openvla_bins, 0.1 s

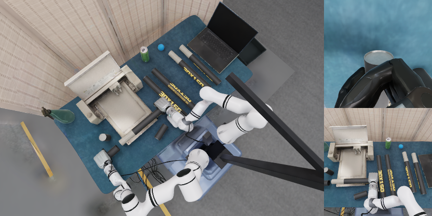R -13 17 1217, -30 56 77, -65 -71 26, 48, tips -27 92 121, -37 132 138, -36 83 85, -46 84 66, -63 80 59. L -359 322 1156, 14 9 99, -66 -73 15, 47, tips 7 91 121, 21 130 144, 23 80 81, 36 84 68, 53 80 60. Camera 1258, 0 -20 -98

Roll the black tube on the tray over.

128 128 128 120 135 126 62 128 128 128 128 128 128 128 128 128 128 128 128 128 128 128 128 128 128 128 128 128 63 128 128 128 128 128 128 128 128 128 128 128 128 128 128 128
